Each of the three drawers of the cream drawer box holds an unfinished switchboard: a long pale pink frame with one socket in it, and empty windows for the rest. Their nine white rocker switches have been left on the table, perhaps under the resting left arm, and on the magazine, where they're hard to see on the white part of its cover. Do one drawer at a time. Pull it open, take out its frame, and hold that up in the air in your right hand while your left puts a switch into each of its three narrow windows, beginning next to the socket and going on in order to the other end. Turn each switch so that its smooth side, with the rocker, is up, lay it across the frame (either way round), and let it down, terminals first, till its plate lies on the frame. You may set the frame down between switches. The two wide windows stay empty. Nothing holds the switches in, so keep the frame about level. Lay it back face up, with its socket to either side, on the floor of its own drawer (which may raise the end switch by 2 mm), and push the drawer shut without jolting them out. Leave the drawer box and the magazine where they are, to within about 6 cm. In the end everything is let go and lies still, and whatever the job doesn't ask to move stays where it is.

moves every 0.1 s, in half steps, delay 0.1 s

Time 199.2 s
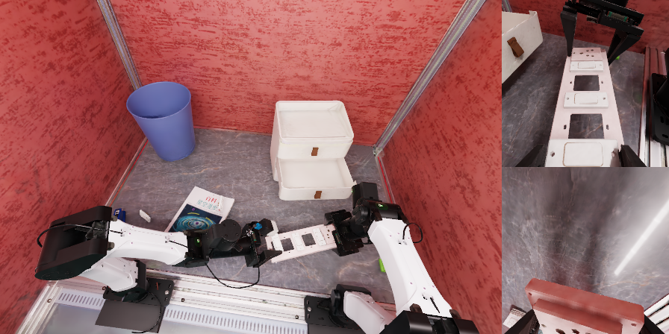C551 R567678324481596519523523405070 L524669315591535521524495403056

L495532495497502506490
L495530495497502506490
L495530495497502506490
L495530495497502506490
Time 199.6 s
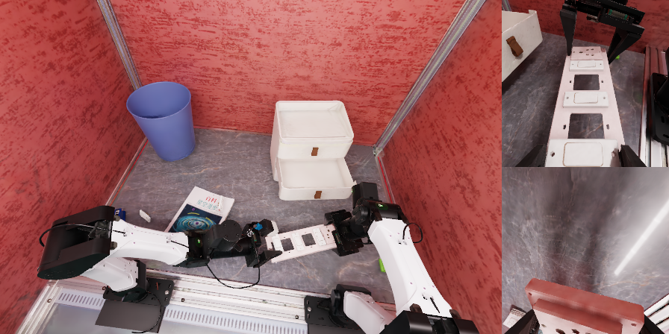C551 R567678324481596519523523405070 L524669315591535520524495403056

L495530495497502506490
L495528495497502506490
L498516496
L500504498
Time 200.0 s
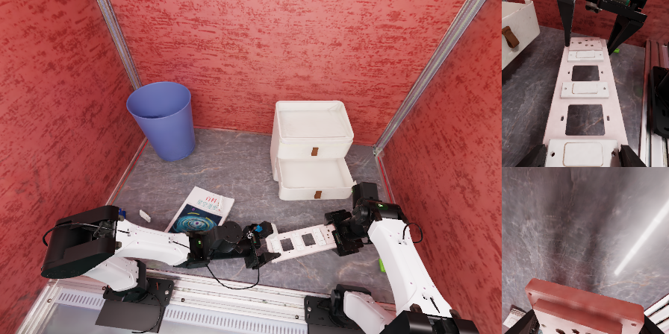C551 R567678324481596519523523405070 L524673315590538519523495403056

hold
hold
hold
L500498500502500500514
L500496500502500500514
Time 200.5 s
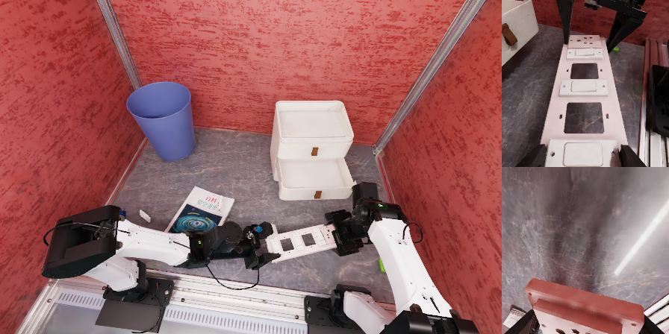C551 R567678324481596519523523405070 L524673315590538519523494403057

L500496500502500500513
hold
hold
hold
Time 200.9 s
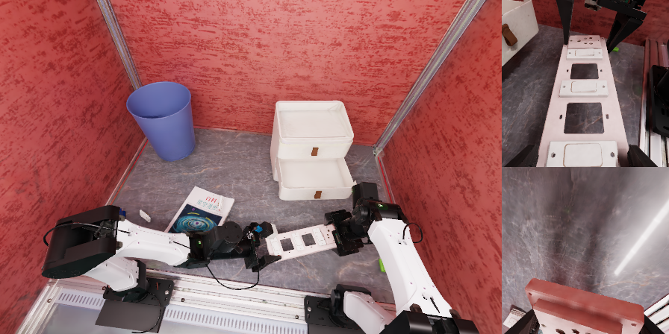C551 R567678324481596519523523405070 L524673315590538519523494403069

L492478501502498504500
L486458500507496507500
L462442499510496517510
L444434501513494527510
L442456503510494531505
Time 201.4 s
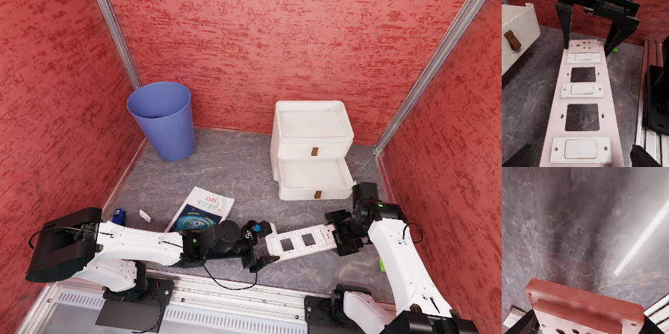C551 R567678324481596519523523405070 L520664314589540521523498403079

L427482511513494543500
L415506516515494555500
L427514515512494549500
L433520530516498548500
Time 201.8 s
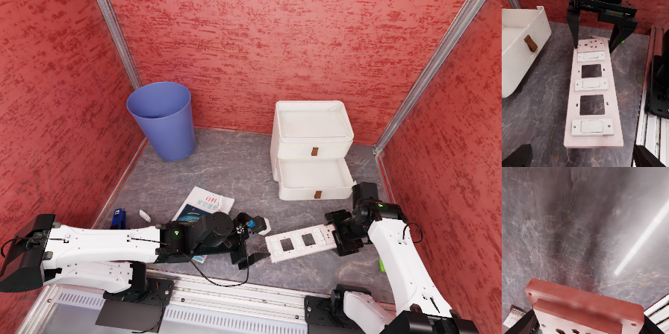C551 R567678324481596519523523405070 L512658314582552525524508403079

L438536550518498552500
L436550568517500560500
L438552574516502563500
L454544552512504549500
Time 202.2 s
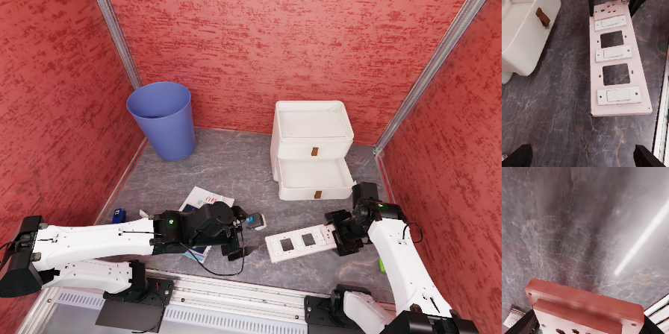C551 R567678324481596519523523405070 L504663323568567531522521405079

R504488516 L451546548506506548500
R510476529504502500490 L450546552504508550500
R508472531 L458534551501506542500
R513456543504504500490 L458534549499508540500
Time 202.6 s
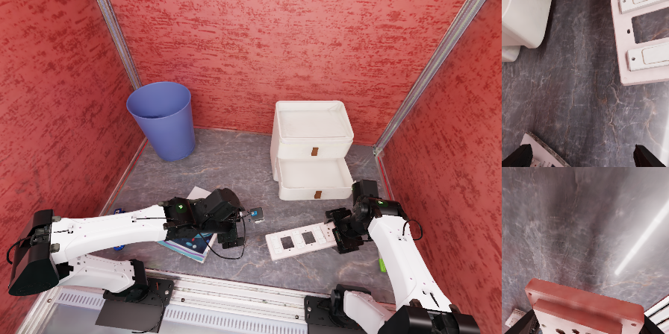C551 R568676327481596520522524405070 L499669332552579533516529406079

R516446548502506500490 L455536544495510543500
R518444548500508498490 L457536545493508539500
R520446550500508498490 L457536543491508539500
R520448548496510498490 L454536540486510538500
